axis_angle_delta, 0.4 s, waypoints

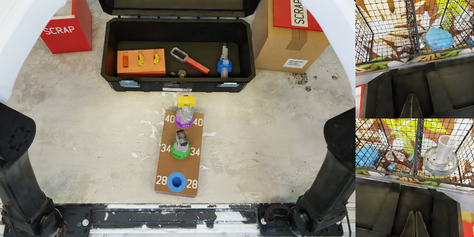R 546 -141 321, 83 15 -53, 19 -98 1, 0. L 545 118 320, 83 -16 -53, -20 -98 -1, 0. Camera 4 9 721, 35 -2 -94, -1 -100 2

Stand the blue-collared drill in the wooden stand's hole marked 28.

right position: -0.3 0.2 1.5; rotation: 0.01 0.90 0.44 2.6
left position: 0.1 -0.1 1.7; rotation: 0.06 0.89 -0.45 2.3
